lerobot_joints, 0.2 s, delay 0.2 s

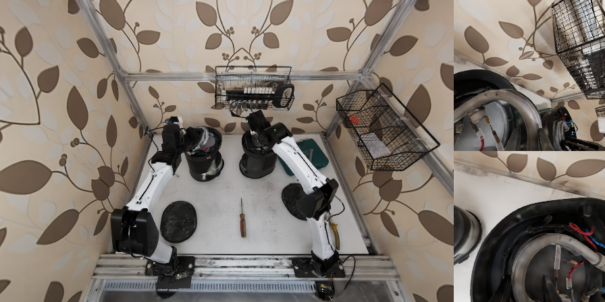R joints 32 126 139 -69 14 16, 469 -53 253, 60 10 -80, 20 -98 3, 26. L joints -7 89 76 -7 21 -51, 477 189 310, 84 -46 -30, -3 -60 80, 15. Camera -97 55 909, 61 2 -79, 1 -100 -2
{"right_j1.pos": 32.5, "right_j2.pos": 125.5, "right_j3.pos": 139.0, "right_j4.pos": -69.2, "right_j5.pos": 14.3, "right_j6.pos": 16.1, "right_grip.pos": 28, "left_j1.pos": -7.1, "left_j2.pos": 89.0, "left_j3.pos": 76.2, "left_j4.pos": -7.2, "left_j5.pos": 20.9, "left_j6.pos": -51.2, "left_grip.pos": 16}

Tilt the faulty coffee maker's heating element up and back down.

{"right_j1.pos": 32.6, "right_j2.pos": 122.4, "right_j3.pos": 139.4, "right_j4.pos": -66.7, "right_j5.pos": 14.7, "right_j6.pos": 15.8, "right_grip.pos": 28, "left_j1.pos": -6.9, "left_j2.pos": 88.8, "left_j3.pos": 74.2, "left_j4.pos": -3.8, "left_j5.pos": 22.1, "left_j6.pos": -50.9, "left_grip.pos": 0}
